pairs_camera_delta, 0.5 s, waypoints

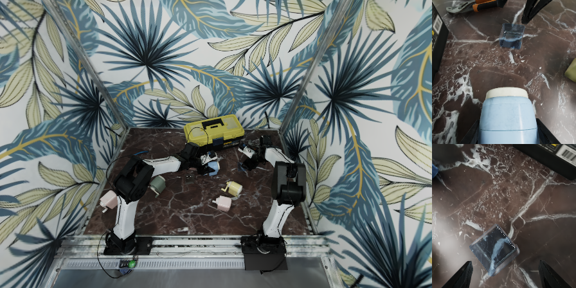R 182 107 976, -41 29 87, 62 -60 50, 73. L -25 130 953, 75 25 62, 24 76 -60, 55. Camera 896, 2 -62 -79

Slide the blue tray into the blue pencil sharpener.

R: position x=-9 y=-2 z=-9 rotation rx=+6.1 ry=-20.1 rz=-9.3 grip=+1 | L: position x=+50 y=-30 z=+6 rotation rx=+0.0 ry=+7.1 rz=+8.6 grip=-7
